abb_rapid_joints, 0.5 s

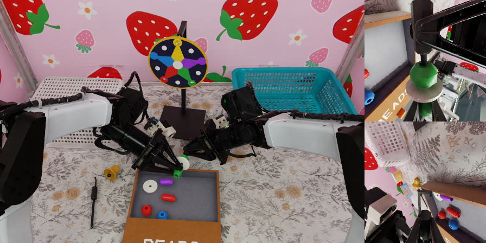R joints 27 104 65 -13 -39 66, 343 -16 119, 15 78 -60, -36 -52 -77, 14. L joints -24 112 80 -55 61 -17, 272 22 140, -33 -81 -48, 4 -52 86, 18. Camera -119 0 714, 69 1 -73, 1 -100 0
T_ROB_R: MoveAbsJ [26.5,103.6,64.7,-12.7,-39.3,66.1], vmax, fine, tool0;
T_ROB_R: g_MoveTo 14.3;
T_ROB_L: MoveAbsJ [-24.0,112.1,79.7,-54.7,60.9,-17.1], vmax, fine, tool0;
T_ROB_L: g_MoveTo 17.8;

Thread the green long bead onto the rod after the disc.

T_ROB_R: MoveAbsJ [26.6,103.6,64.7,-12.6,-39.5,66.5], vmax, fine, tool0;
T_ROB_R: g_MoveTo 0.0;
T_ROB_L: MoveAbsJ [-23.2,117.3,85.1,-58.7,63.2,-12.6], vmax, fine, tool0;
T_ROB_L: g_MoveTo 11.3;
